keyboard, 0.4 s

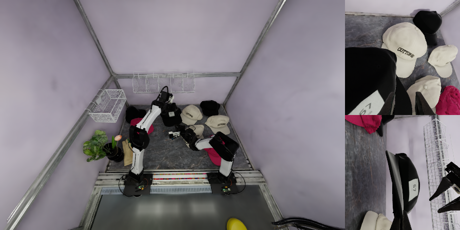R 26 725 483, -59 7 81, 3 -99 11, 5. L 27 643 596, 58 68 46, 82 -49 -31, 24. Camera 872, 0 77 63, 100 0 0

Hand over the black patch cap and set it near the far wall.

R> d1 w1 x5 L> x1
